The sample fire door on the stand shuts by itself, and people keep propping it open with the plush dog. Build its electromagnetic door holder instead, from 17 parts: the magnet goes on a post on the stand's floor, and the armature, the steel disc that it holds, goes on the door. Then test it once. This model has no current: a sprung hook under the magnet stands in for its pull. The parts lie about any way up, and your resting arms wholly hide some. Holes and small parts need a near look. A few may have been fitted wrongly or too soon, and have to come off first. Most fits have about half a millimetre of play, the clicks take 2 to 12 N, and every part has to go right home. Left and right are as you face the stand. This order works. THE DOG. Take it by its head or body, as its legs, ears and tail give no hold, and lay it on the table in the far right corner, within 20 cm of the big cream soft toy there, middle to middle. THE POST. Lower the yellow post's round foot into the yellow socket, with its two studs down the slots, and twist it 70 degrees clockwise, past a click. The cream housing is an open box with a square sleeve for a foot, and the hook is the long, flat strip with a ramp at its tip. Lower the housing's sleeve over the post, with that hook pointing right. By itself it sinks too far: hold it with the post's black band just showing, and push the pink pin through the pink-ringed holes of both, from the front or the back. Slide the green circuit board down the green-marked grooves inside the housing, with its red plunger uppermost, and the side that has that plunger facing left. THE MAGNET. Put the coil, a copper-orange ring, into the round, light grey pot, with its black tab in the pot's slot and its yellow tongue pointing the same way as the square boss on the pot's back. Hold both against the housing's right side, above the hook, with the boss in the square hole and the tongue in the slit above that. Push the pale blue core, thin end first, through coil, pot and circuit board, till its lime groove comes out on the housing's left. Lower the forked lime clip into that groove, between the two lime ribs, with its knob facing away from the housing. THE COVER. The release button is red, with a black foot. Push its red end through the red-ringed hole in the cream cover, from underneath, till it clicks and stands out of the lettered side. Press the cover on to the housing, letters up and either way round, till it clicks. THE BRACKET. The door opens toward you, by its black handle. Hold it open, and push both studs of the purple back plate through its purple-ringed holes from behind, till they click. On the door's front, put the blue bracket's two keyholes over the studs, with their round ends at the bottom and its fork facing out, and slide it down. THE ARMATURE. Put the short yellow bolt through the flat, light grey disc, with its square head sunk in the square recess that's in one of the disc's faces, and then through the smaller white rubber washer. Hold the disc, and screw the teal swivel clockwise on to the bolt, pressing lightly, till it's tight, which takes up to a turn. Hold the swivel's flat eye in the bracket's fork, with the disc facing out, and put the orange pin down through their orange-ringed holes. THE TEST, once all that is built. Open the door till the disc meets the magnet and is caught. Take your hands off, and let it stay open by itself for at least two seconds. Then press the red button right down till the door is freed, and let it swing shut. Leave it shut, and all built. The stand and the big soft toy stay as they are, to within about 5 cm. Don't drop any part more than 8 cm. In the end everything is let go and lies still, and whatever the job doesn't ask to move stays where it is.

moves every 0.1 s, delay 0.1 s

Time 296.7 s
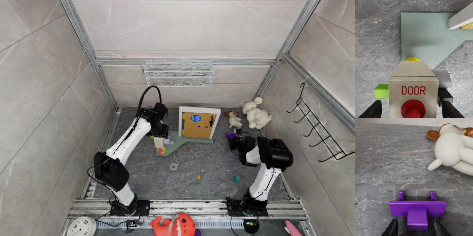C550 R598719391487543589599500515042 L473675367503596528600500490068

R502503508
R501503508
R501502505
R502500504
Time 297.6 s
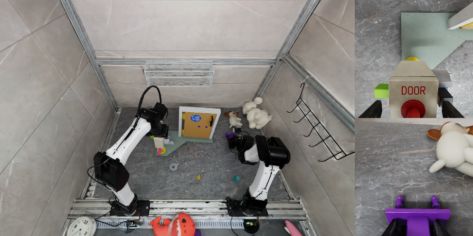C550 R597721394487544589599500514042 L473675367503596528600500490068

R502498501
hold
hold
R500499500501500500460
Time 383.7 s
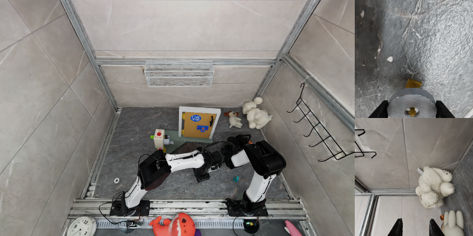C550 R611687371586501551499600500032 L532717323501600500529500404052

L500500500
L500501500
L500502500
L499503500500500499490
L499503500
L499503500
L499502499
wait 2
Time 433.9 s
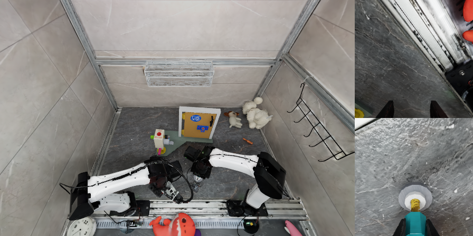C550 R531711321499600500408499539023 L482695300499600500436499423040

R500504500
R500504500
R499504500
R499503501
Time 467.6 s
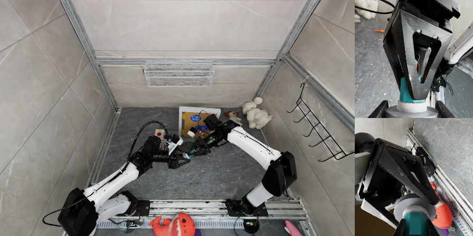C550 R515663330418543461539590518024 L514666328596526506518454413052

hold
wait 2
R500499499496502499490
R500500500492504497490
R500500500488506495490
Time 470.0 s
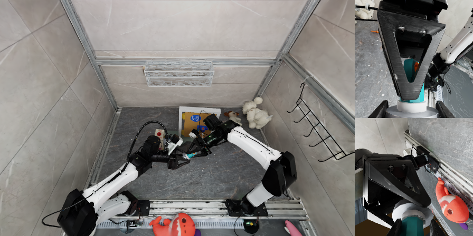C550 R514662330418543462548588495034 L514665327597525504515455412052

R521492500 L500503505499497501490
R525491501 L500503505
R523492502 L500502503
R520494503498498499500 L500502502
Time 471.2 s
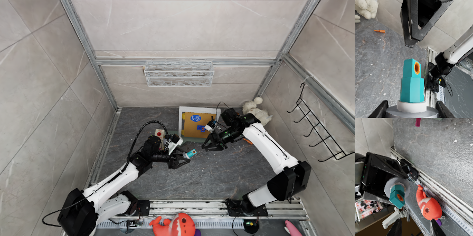C550 R534658336423561482560579509034 L514666329596526506518454413052

R534510497515507484500 L514502525490482493490
R531506496514506486500 L517505529488479492490
R526504494511505489500 L517505530487478491490
R522503494509505491500 L517506531486477491490
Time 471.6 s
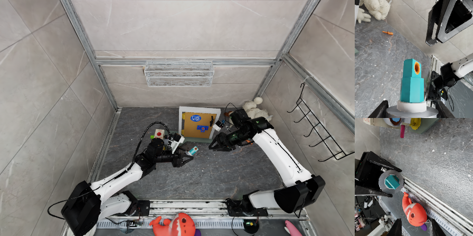C550 R543657336430571497570570516034 L518670334595525517528444422052

R516506494505504493500 L517501532487476490490
R511508495502502494500 L518497533487476489490
R507508496500501495500 L518497533488476489490
R506508497500501496500 L518497534488476489490
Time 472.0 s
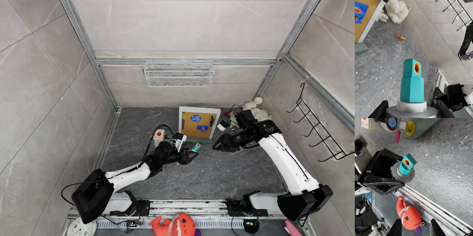C550 R546656335432573504573566518034 L524676340592525531540431439052

R505508497500501496500 L518496534488476489490
R505508496500501496500 L519493535488476488490
R504506497500500497500 L519493534488476488490
R503503497 L518496533488476489490
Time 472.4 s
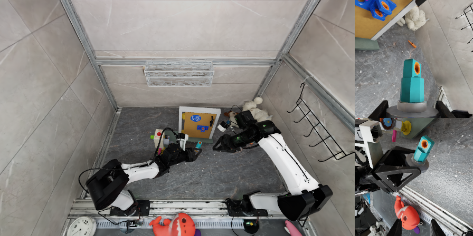C550 R547658335434575504575564517034 L530682347585528545547421460052

R501500498 L517501531487477491490
L517506530486477493490
L517505529488480494490
L516505527489483495490
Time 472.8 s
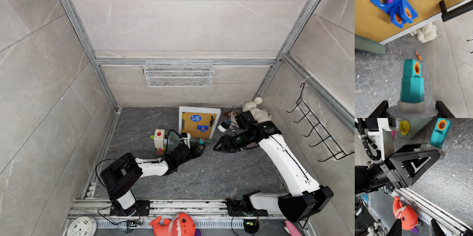C550 R548658335435576504575563517034 L537687355576531557549415482052

L509503520492487497490
L504501519495491498490
L502499518498495499490
L502498519499497499490
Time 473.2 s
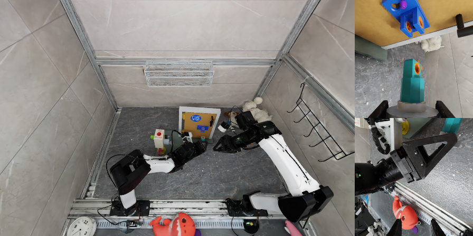C550 R548658334435576504575563517034 L540689360571534562547412493052

L502498518
L501497515
L502496513
L503496511
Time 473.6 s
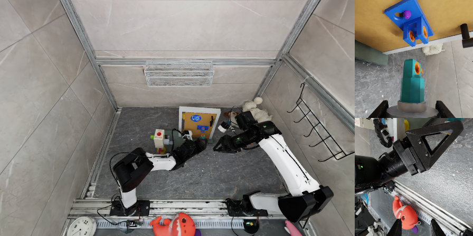C550 R548658334435576504575563517034 L541690364570534563547412495052

L502496512501500500490
L501497513
L501497511
L502496508
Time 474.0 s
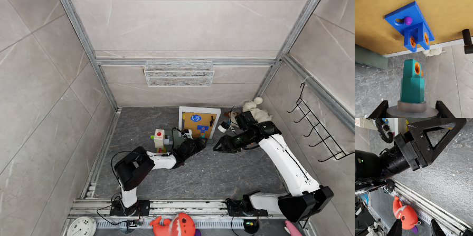C550 R548658334435576504575563517034 L541690366570534563547412496052

L502494506
L503494505
L503494505
L502495504
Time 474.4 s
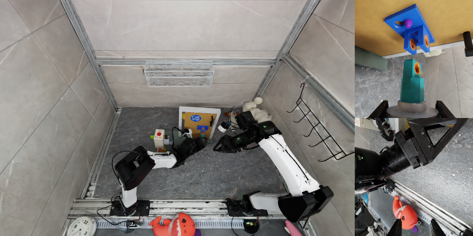C550 R548658334435576504575563517034 L541689367570533563546412495052

L500500502
L499502501
L499503500
hold
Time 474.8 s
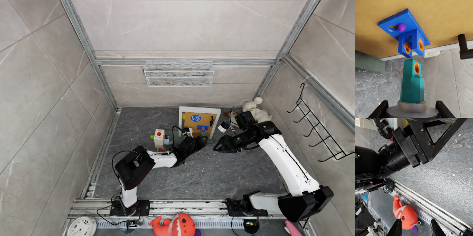C550 R548658334435576504575563517034 L541689368570533564547412494052

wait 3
L500500501500499500490
L500500503500498501490
L500500504
L501499506500498502490
L500499506500498502490
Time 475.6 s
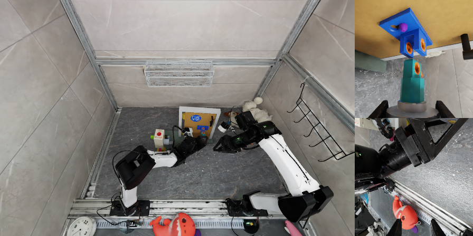C550 R548658334435576504575563517034 L542689368570534563548412495052

L499499506499498503490
L498500505499497502490
L497501504500497502490
L497502503
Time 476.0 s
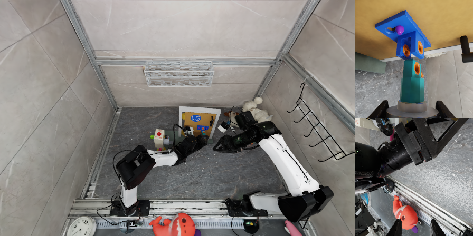C550 R548658334435576504575563517034 L542688369569535563549413495052

L497501503
L497501502
L498500502
hold
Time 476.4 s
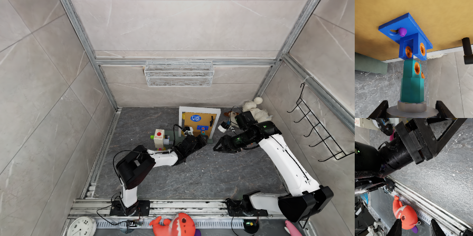C550 R548658334435576504575563517034 L542689370568536564550413496052

hold
hold
hold
hold
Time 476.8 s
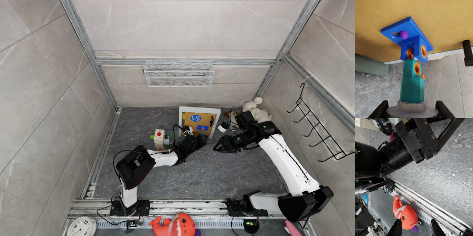C550 R548658334435576504575563517034 L541689370567536565550414496052

L502499499500501500490
L503499498499502500490
L502499498
L502500498
L502501497
L502500497
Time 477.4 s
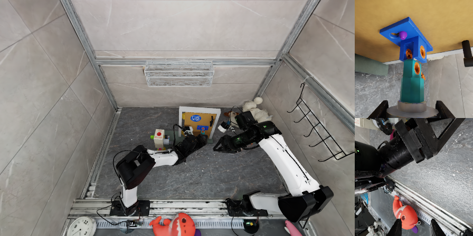C550 R548658334435576504575563517034 L542689370567536565550414496052

L502500498
L502500498
L502499498
hold
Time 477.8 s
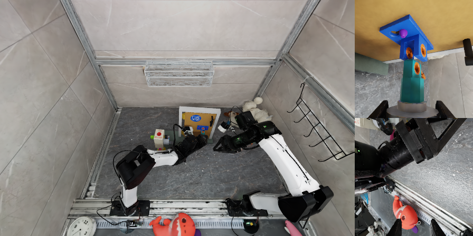C550 R548658334435576504575563517034 L542689370567537564550414496052

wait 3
L499499501
L498499503501498500490
L498499503
L499499504
L499499505
L499500506
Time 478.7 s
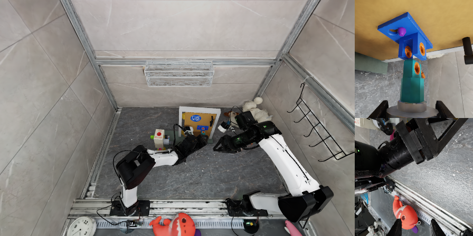C550 R548658334435576504575563517034 L542689370568536564550414496052

L498501507
L498503507
L497503507
L497503508
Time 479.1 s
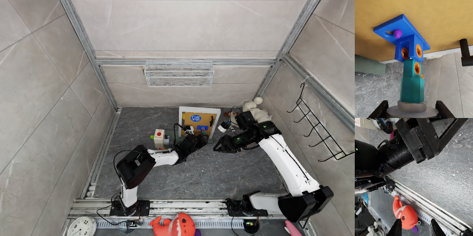C550 R548658334435576504575563517034 L543688370568536564550413496052

L497502509
L497502511
L496502512
L497502510
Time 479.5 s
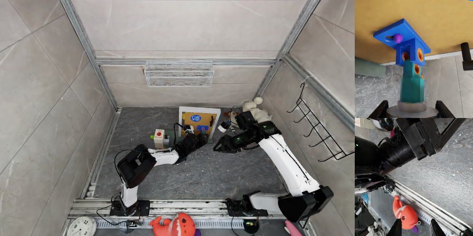C550 R548658334435576504575563517034 L543688372568536564550413496052

L498502509
L499502508
L499502506
L498502505
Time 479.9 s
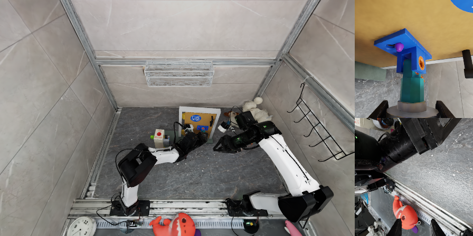C550 R548658334435576504575563517034 L543688374567536565550413497052

L498502503
L498501503
L498501503
L498502503
L499501503
L499501502
hold
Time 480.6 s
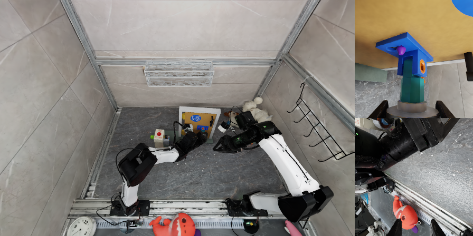C550 R548658334435576504575563517034 L542689375567536565550414496052

hold
hold
L500500500500501500532
L500500500500501500532
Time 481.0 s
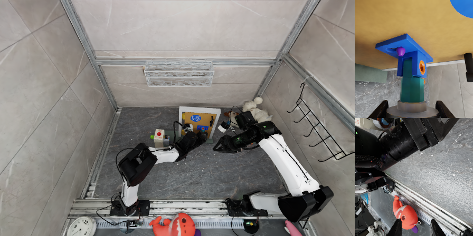C550 R548658334435576504575563517034 L542689375567536565550414496054

L500500500500500500528
hold
hold
hold
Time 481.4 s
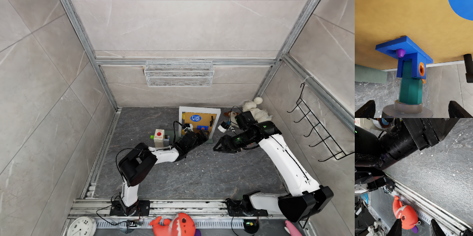C550 R548658334435576504575563517034 L542689375567536565550414496083

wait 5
R511510503501495497500 L495499491
R523520506503490493500 L489496484
R521519505502490494500 L488497485
R525521507504489493500 L486490486
R529522509506489492500 L487482489
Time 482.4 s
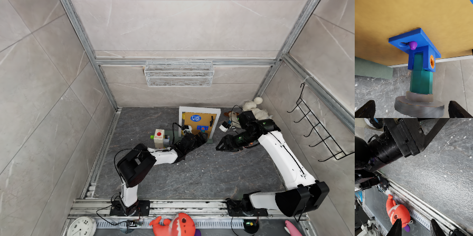C550 R552662337437578502576561522034 L540691373566538564552415497083

R535525512506490491500 L485482489
R538529516507490490500 L488487491
R537530516507489489500 L491493493
R538531517507489489500 L492499495
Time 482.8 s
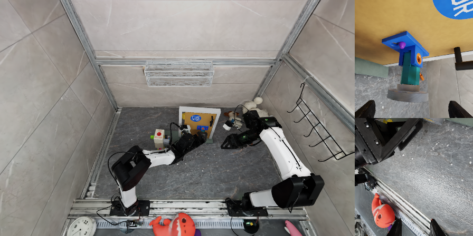C550 R561667343441580504577555532034 L538686371567535565550413495083

R528526511505491491500 L493501495
R529525512505492490500 L493500495
R532526513505492490500 L493499496
R538529516504492489500 L494498496
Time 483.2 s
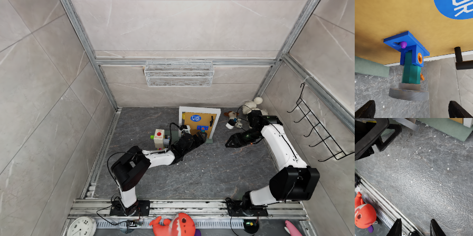C550 R570672349445583506577548542034 L537686370567536565550414496083

R542531518504491488500 L497498498
R541529518505490488500 L498500499
R541525519507490488500 L499503499
R541524519507490488500 L500503499
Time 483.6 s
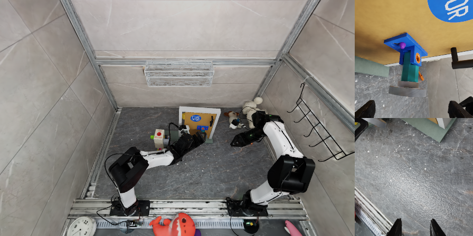C550 R581680355451587507578540548034 L536685370567535566550414496083

R541525519506491488500 L500502499
R541527517505491488500
R541528517504491488500
R542528516504490488500
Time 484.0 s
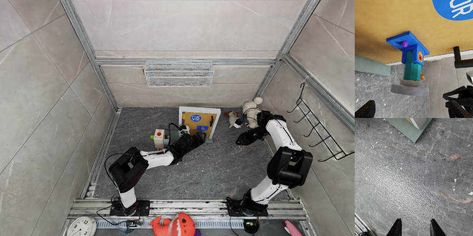C550 R592687362458590511577530556034 L536686370566536565551414497083

R541527516504491488500
R542527516504491488500
R542527515504491488500
R541526516504491489500
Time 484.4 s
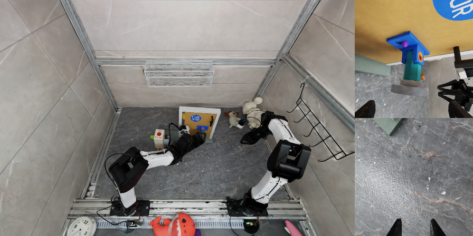C550 R603694368464592514575520563034 L536686370566536565550414497083

R541527515503491489500
R541527515503491489500
R540527514503491489500
R538527511501492490500
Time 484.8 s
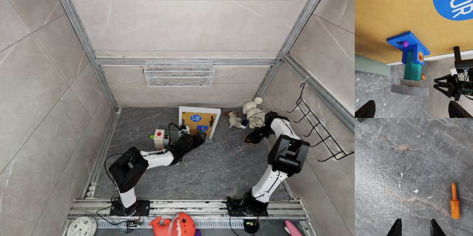C550 R615701375470594517571510569034 L536686370566536565550414497083

R535525508500493491500
R530523505499495492500
R525520502499496493500
R519515499498497494500
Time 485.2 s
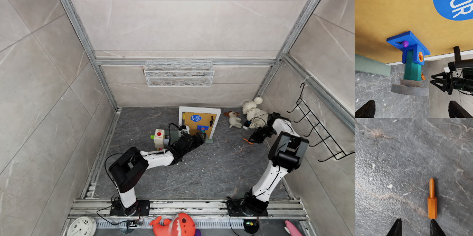C550 R624708379475595519568503574034 L536686370566536565550414497083

R517514499498498495500
R515513498497498496500
R514514497497499496500
R514514495496499496500
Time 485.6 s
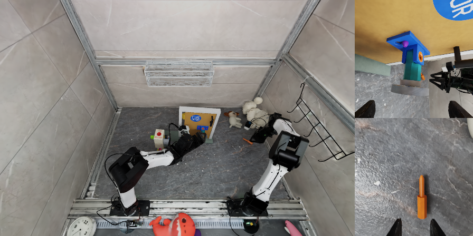C550 R627710381477595521566499575034 L536686370566536565550414497083

R513513495496499497500
R513513495496499497500
R513513495496499497500
R510512493496500497500
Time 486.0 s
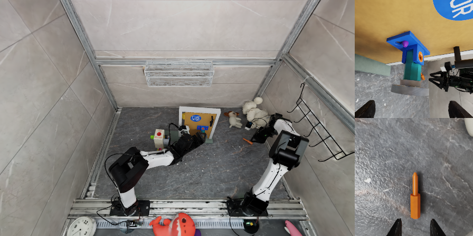C550 R630712382478595521565498576034 L536686370566536565550414497083

R507510493495500497500
R505509492495500498500
R505509492495500498500
R504509491495501498500
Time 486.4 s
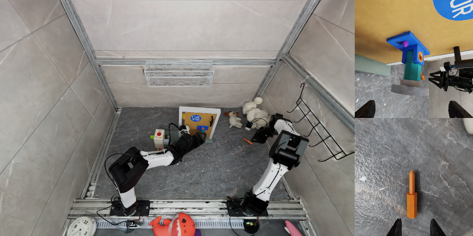C550 R631712383478595522564497577034 L536686370566536565550414497083

R504509491495501498500
R503508492495501499500
R502507493496501500500
R501505494497501500500
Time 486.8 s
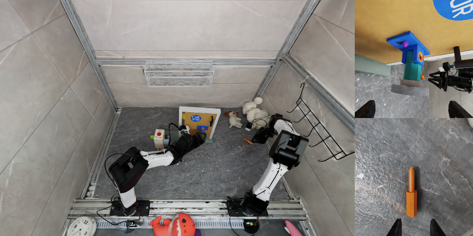C550 R632714382480596520564498577034 L536686370566536565550414497083

R500501496
R499499498
R498499498
R498499499
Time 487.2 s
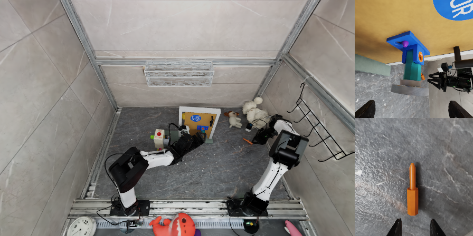C550 R633715381481596518565499576034 L536686370566536565550414497083

R498499499
R498499499
R498499499
R499498500
R499497501
R499497501
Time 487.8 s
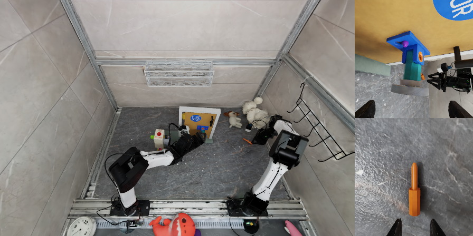C550 R632715380480597517565499576034 L536686370566536565550414497083

R499497501
R499497501
R500497501
R500498501
R500498501
R500498501
R494503501500500502500
R488508502
R488509502500500503500
R489510505501500503500
R491508510503500503500
R493509510503500503500
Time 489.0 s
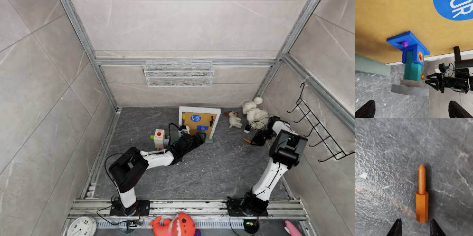C550 R630717379479596516566502575034 L536686370566536565550414497083

R494511508
R496513507501499501500
R497515506
R498516505500498500500
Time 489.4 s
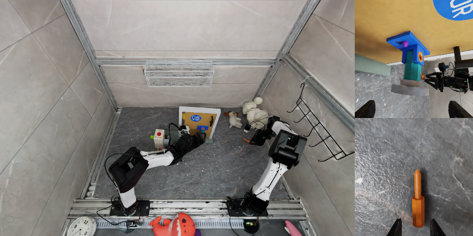C550 R630718381479596518566500575034 L536686370566536565550414497083

R500518505
R500518503
R499517502
R498516502
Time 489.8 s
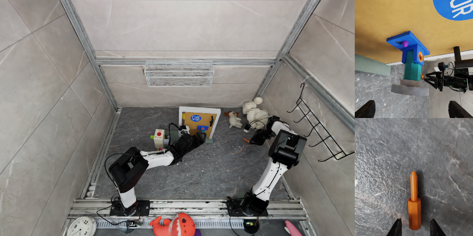C550 R631718382480596520566498575034 L536686370566536565550414497083

R498516501
R498516501
R498516501
R498513501
R499507501
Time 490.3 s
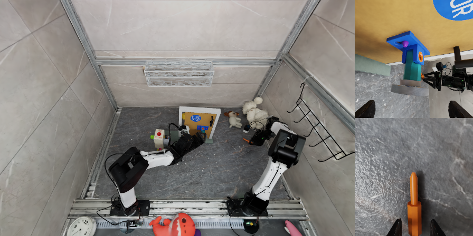C550 R631721382479596518566500575034 L536686370566536565550414497083

R499501502
R500498502
R500498501
hold
